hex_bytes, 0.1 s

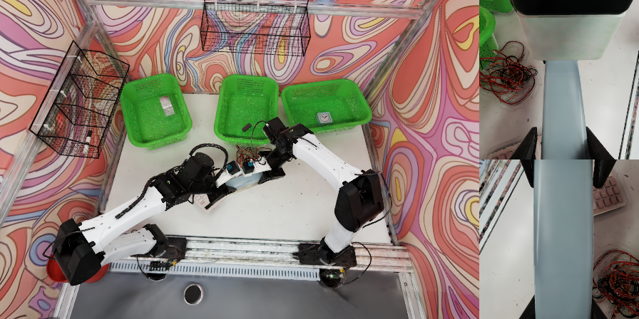R 75 811 350, -48 86 -20, -38 1 92, 36. L -24 788 312, 69 67 27, 38 -1 -93, 40. Camera 963, 1 89 46, 100 -1 0

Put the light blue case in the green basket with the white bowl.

8007FB800800800800FFF8047FC7FA800800800FFF
